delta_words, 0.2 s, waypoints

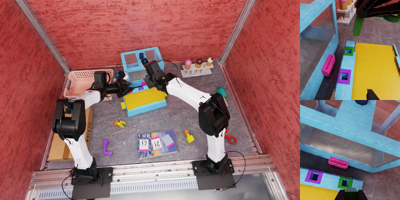R -9 707 595, -21 65 73, 85 -24 46, 13. L -131 755 562, 85 36 38, 42 -3 -91, 34. Camera 887, -2 85 53, 100 2 0

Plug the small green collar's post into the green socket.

R down 21 away 21 tipnear 7 cw 10 tipleft 12 close 13 L up 7 away 5 tipaway 3 cw 1 tipright 1 open 1
